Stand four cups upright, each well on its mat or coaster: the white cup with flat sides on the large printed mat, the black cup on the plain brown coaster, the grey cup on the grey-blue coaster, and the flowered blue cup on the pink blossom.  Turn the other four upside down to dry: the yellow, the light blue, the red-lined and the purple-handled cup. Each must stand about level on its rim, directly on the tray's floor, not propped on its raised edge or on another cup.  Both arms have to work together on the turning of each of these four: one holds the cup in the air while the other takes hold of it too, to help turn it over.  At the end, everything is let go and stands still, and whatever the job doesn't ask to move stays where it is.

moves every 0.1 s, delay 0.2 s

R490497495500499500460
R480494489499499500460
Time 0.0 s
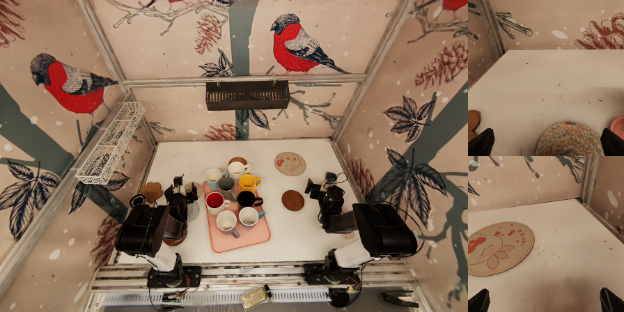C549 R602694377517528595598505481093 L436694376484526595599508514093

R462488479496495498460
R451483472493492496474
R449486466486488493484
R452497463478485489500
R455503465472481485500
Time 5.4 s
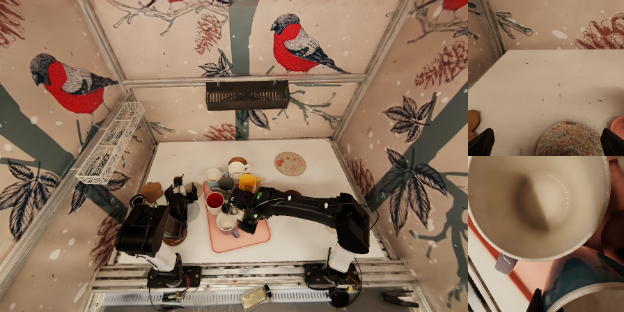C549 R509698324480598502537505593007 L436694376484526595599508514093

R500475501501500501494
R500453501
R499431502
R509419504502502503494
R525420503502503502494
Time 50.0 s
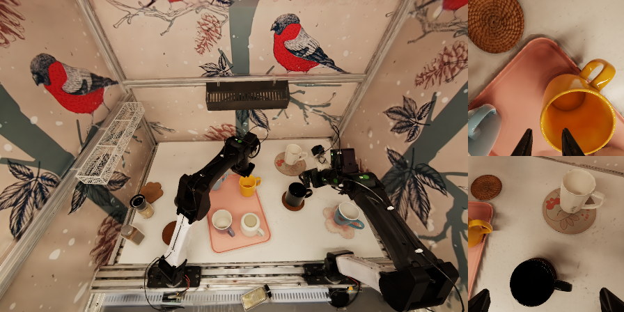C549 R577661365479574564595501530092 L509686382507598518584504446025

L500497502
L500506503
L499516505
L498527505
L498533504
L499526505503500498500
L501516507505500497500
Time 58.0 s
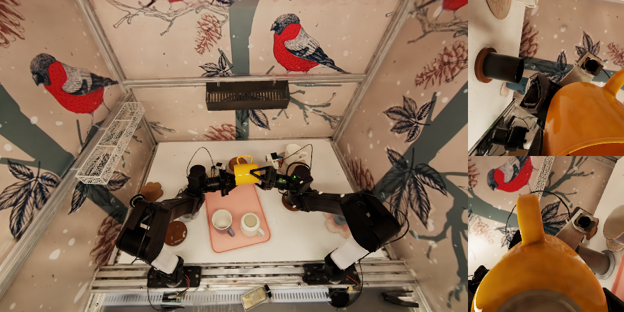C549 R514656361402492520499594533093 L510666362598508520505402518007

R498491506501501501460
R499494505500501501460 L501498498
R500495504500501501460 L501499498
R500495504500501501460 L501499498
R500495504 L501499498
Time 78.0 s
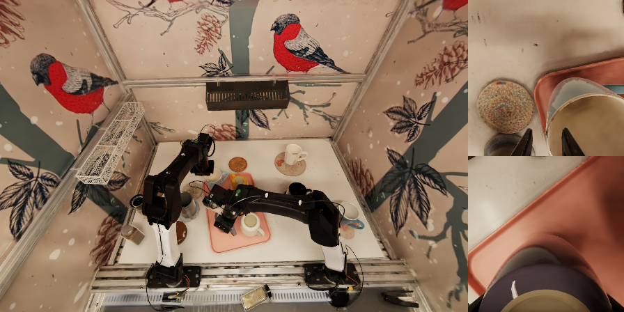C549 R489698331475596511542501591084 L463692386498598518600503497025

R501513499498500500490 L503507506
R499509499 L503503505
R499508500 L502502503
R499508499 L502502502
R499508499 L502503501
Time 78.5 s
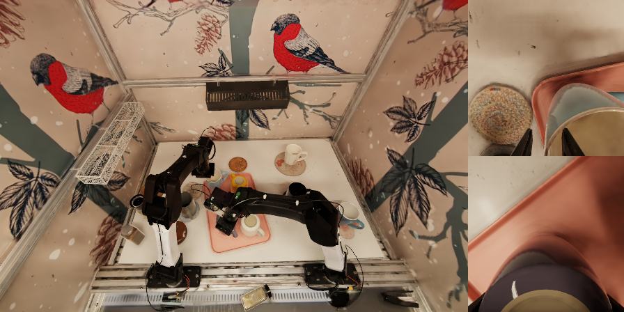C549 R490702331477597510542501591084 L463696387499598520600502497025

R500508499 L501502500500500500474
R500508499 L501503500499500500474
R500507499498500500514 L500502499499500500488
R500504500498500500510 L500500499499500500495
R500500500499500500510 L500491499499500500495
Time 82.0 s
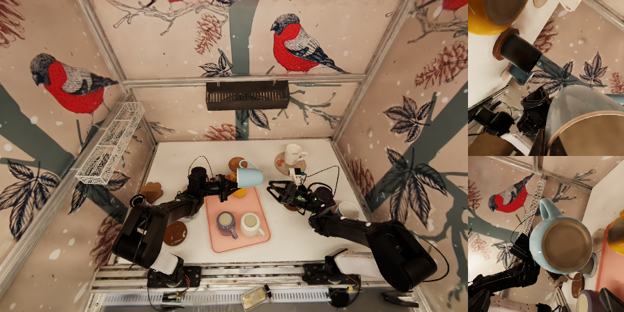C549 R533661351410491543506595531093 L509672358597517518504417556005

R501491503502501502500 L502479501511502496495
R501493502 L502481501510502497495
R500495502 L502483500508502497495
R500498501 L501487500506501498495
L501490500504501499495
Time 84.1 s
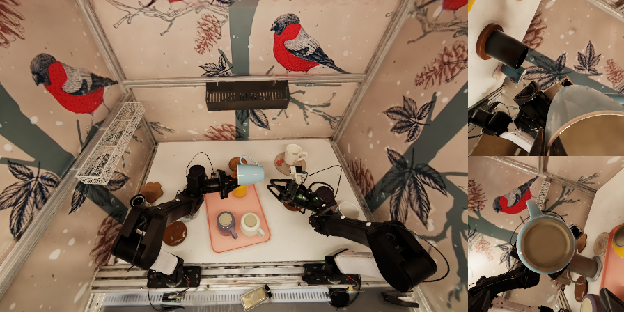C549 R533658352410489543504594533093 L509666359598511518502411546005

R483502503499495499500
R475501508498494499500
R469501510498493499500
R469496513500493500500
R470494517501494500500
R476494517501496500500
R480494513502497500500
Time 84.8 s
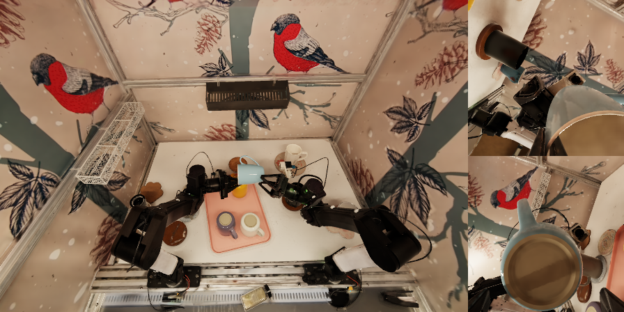C549 R524658357407490537502595532093 L509665359598511518502411546005

R486497508
R489500504
R493503501
R495504500
R496505500
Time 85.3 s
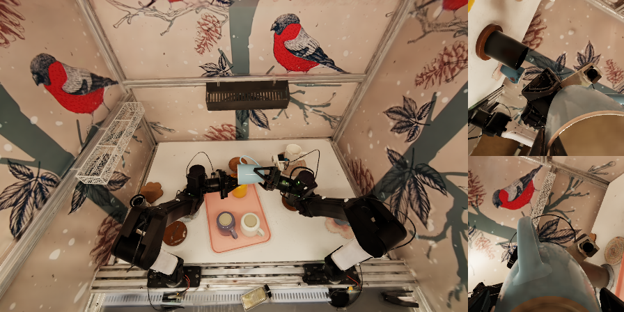C549 R518655362407488534500594534093 L509665359598511518502411546005

R496505500
R496504499499499499460
R496504499499499499460
R497503499500499499460
R497503499500499499460
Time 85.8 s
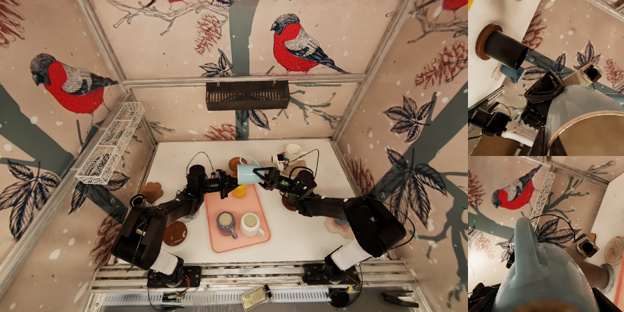C549 R518655362407488534500594534077 L509665359598511518502411546005

R497503499500499499460
R497503498
R498503498
R498503498
R498503498
R498503498 L501501499500500500523
R498503498 L501501499500500500523
R499502499 L500501499500500500518
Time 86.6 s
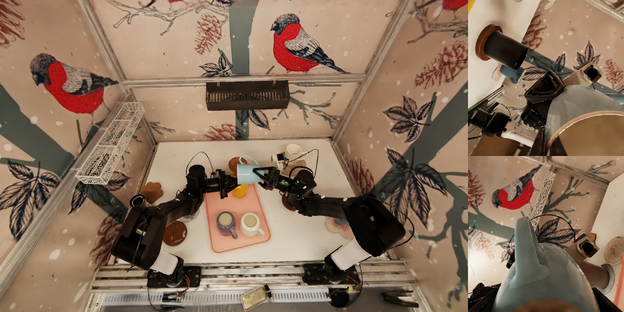C549 R517655363407488534500594534077 L509665359598511518501411546007

R504495501 L499502500
R504494501 L499502499
R504494500 L499502500
R504495500 L490502499
R503495500 L480502499
R502495499 L462502498501500502500
R502495499 L445502498503499504500
R496506504504504498490 L442500497510496512500
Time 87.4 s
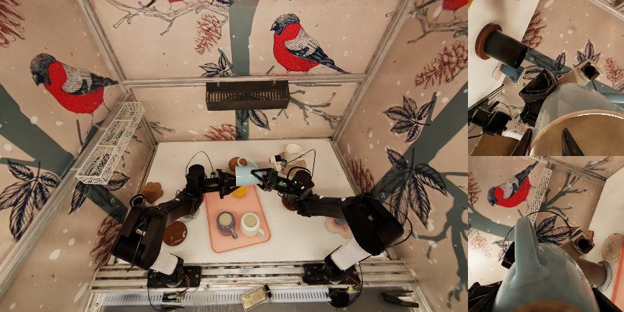C549 R516657362406490533502595533077 L508665359598511517502411545025

R489518508507508494490 L448499494516496518500
R477537508509510485490 L460503490519497525500
R468553507508510476490 L465512488519497530500
R467548502507510467490 L463521489518494533500
R471535503508511462490 L461522490519492534500
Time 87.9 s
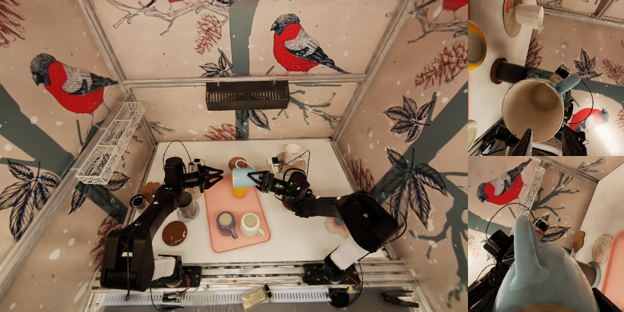C549 R512664362406498535511593535077 L488657363593519531513403519025

R477520504509512460490 L460519492521491535500
R483511502508511459490 L459515493522491535500
R489508500505510458490 L459511496524490535500
R493511499502510457490 L458508498525490535500
R498515498498510455490 L457507499525490536500
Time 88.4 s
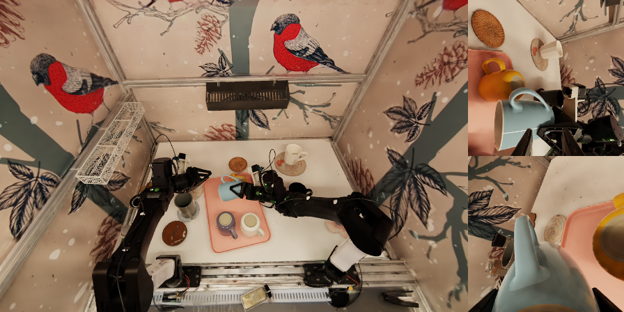C549 R498679358417539540554576536077 L474657363576538552550414489025

R501522498495511454490 L455510499525489535500
R505530496492510452490 L455514499519490531500
R510531494492509450490 L455514501515492526500
R508527495493506453490 L462510503509495519500
R505522497494504456490 L470510501505498512500
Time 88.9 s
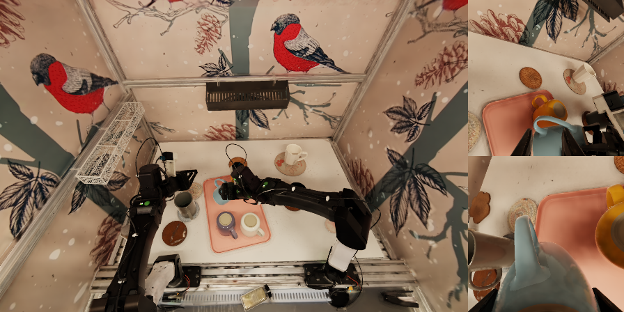C549 R490682357448575541585542530077 L458652364552538576581448471025

R500520500495503466490 L484512498500500507500
R497520502496502473490 L494512497498502503500
R504521500498502480490 L501512496497503501500
R508519499499502484490 L502512496496503499500
R514513497500502488490 L503512495496502499500
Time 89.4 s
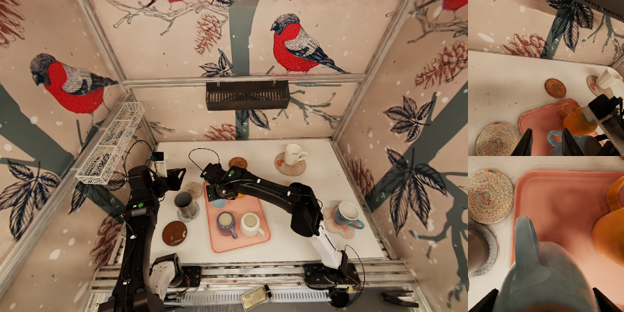C549 R481690358479592534595511528077 L448651366542538583589463472025

R511505499502503491490 L503512495496502499500
R509500500503502493490 L502511496496501499500
R508499501504502494490 L502511496496501498500
R507500501504502495490 L501511496496501498500
R507501501504502495490 L500509497496500499500
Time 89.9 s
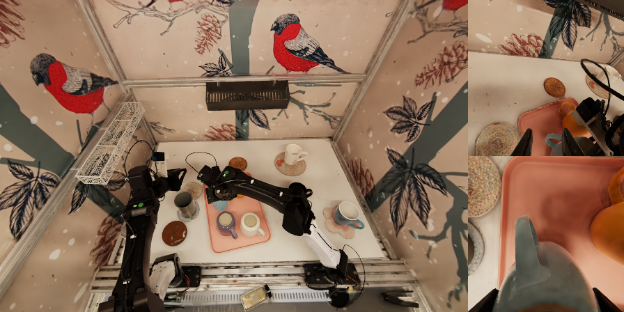C549 R482693358486594531596505528077 L449652365543538582588464470025

R506501500503502495490 L499505498
R505501500502502496490 L500502500
R504501501501502498490
R502500502
hold
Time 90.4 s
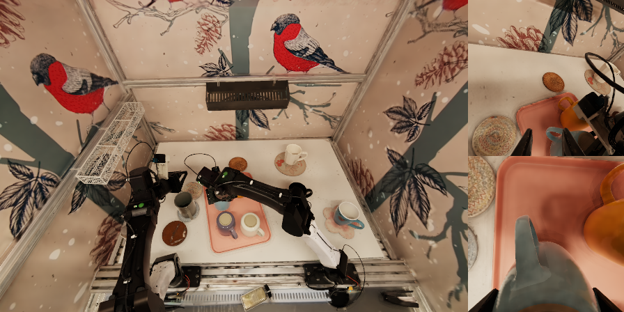C549 R484693357490594534596500528077 L449654364544540580588462471025

hold
L499499501
L498499501
L498499501
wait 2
R496504503502500502490
R492509506503500503490
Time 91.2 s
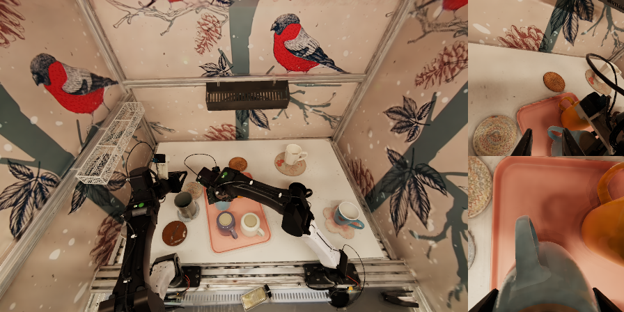C549 R484693358491594534596499527077 L449655364544540580588462471025

R493515505503500503490
R497520503
R501520501501500500490
R502514500501500500490
R501506501501500501490
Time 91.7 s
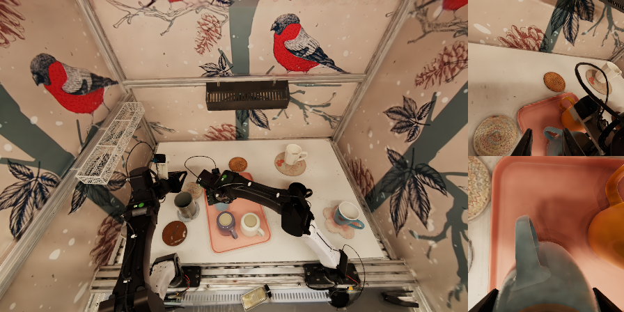C549 R483699358491593535596500527077 L449655364544541580588462471025

R501504501
R502503500
R501503500
R501503500
R501503500
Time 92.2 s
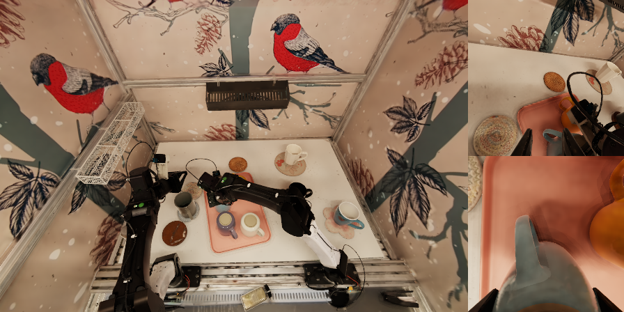C549 R484701358491593535596499527077 L449655364544541580588462471025

R501503500
R501503501
R501503501500500499518
R500502500500500499518
R500501500500500499516
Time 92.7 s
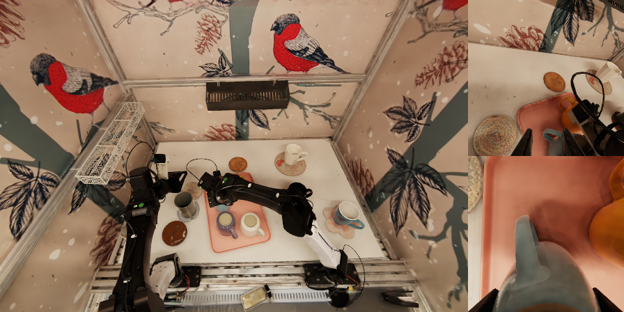C549 R484701358490593536596500526077 L449655364544541580588462471025

R502502498
R505491493498499497500
R506481488498499497500
R509458479498499498500
R511436471
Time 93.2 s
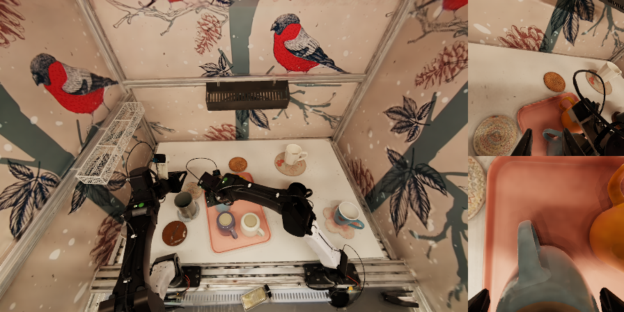C549 R483700359490592537597500526093 L449655364544541580588462471025

R533428475
R556429482501500501500
R580445493504500500500
R589462502506500500500
R586476511509499501500
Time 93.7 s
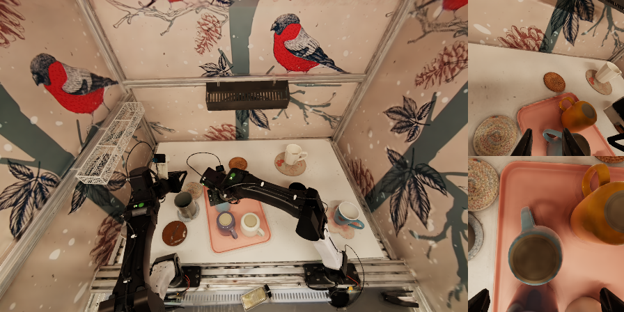C549 R492681352488591539596501527093 L449654364544540580588462471025

R578480515511497503500
R573479517512495504500
R571477518513494504500
R571477517513493504500
R569479514513492504500
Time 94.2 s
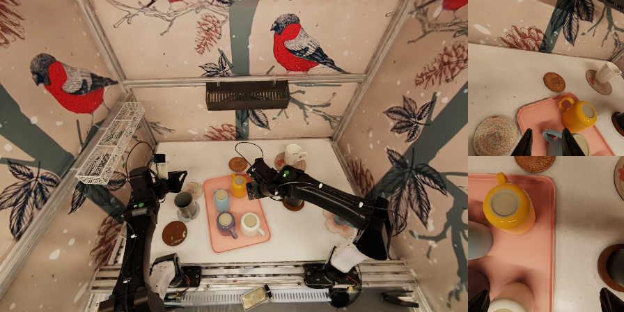C549 R530673356489586549597500523093 L449654365544540580588462471025

R566481513511490504500
R563482512510489504500
R553483511507488503500
R543486508505486502500
R525489505503485502500
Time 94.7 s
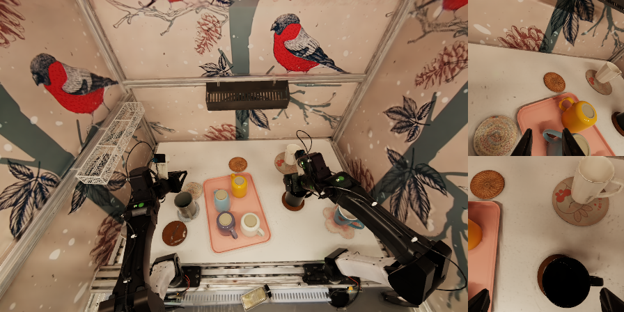C549 R566665362489577563598499518093 L449654365544540580588462471025

R513493503501485502500
R498494500501487503500
R491494499500488503500
R488494499500491503500
R489494499500493504500
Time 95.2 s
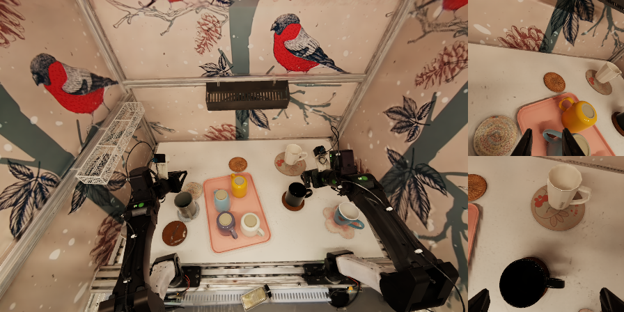C549 R580663365486575565597498523093 L449654365544540580588462471025

R491494499500494504500
R491494499500494504500
R493495499500496503500
R495495500500497502500
R497496500
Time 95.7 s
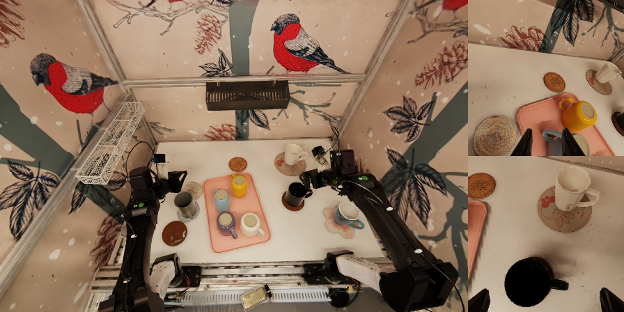C549 R578663365482574564596499528093 L449654365544540580588462471025

R498498500
hold
hold
hold
hold
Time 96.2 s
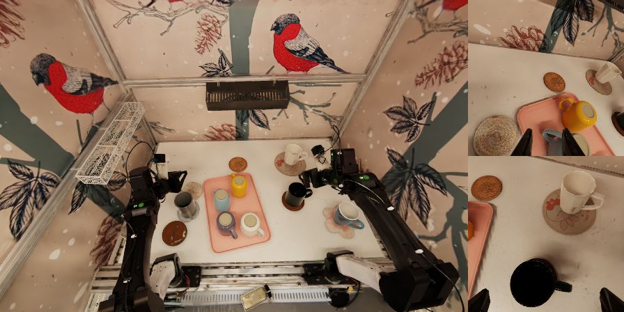C549 R577661365479574564595501530093 L449654365544540580588462471025

hold
hold
hold
hold
hold
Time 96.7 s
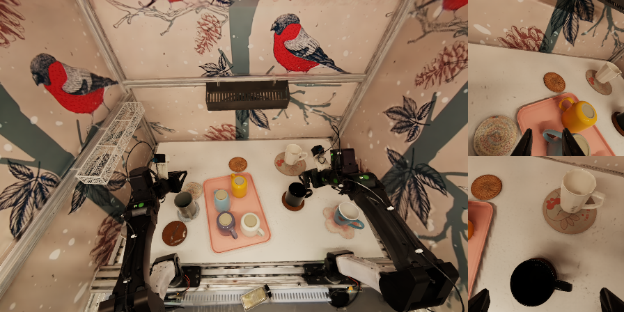C549 R577661364479574564595501530093 L449654365544540580588462471025

hold
hold
hold
hold
hold
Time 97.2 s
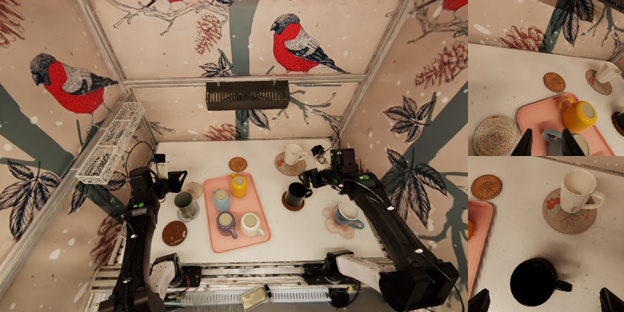C549 R577661364479574564595501530093 L449654365544540580588462471025

hold
hold
hold
hold
hold
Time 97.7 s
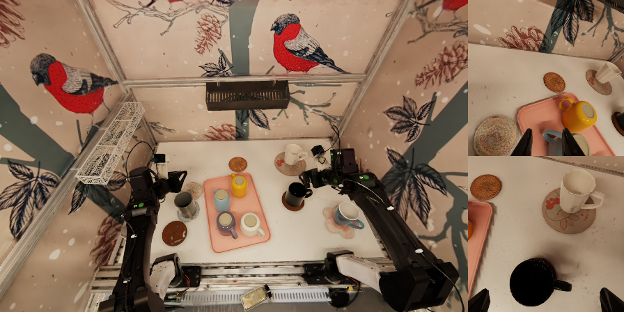C549 R577661365479574564595501530093 L449654365544540580588462471025

done
